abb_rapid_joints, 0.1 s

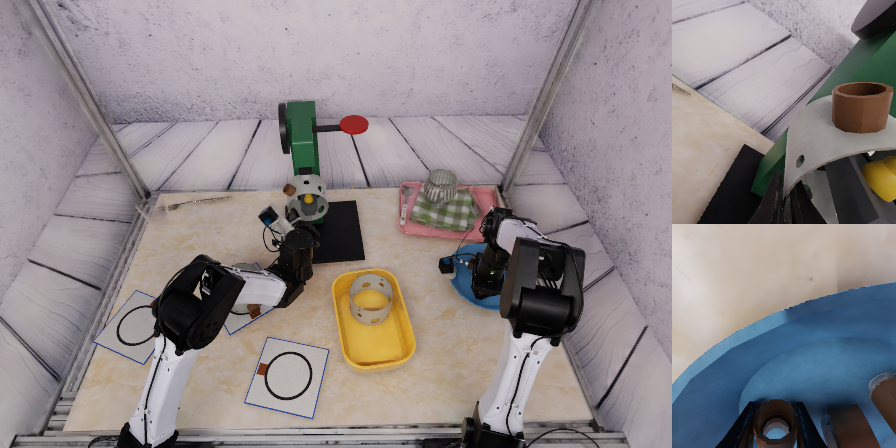R joints -14 119 82 -55 -1 -87, 368 -409 19, 0 -2 -100, 95 -31 1, 26. L joints -37 132 75 51 -45 -39, 531 64 145, 99 15 -2, 14 -82 55, 5. Camera -133 -49 875, 65 0 -76, -2 -100 -2
T_ROB_R: MoveAbsJ [-14.3,119.0,82.5,-54.7,-0.7,-87.3], vmax, fine, tool0;
T_ROB_R: g_MoveTo 26.3;
T_ROB_L: MoveAbsJ [-37.2,131.8,75.2,50.6,-44.9,-38.9], vmax, fine, tool0;
T_ROB_L: g_MoveTo 4.6;

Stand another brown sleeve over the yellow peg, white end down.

T_ROB_R: MoveAbsJ [-14.4,112.1,84.7,-59.9,-4.1,-84.1], vmax, fine, tool0;
T_ROB_R: g_MoveTo 11.3;
T_ROB_L: MoveAbsJ [-38.9,134.2,77.7,48.1,-44.9,-71.3], vmax, fine, tool0;
T_ROB_L: g_MoveTo 0.0;
